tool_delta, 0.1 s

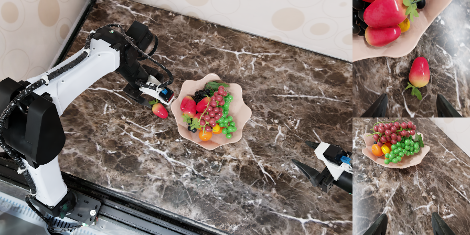R 338 597 77, -58 53 61, 65 -14 74, 58. L -68 662 264, 37 91 -20, -57 6 -82, 61. Camera 748, 0 96 28, 100 0 0

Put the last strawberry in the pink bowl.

R500500500500500500499 L503510501495503498499
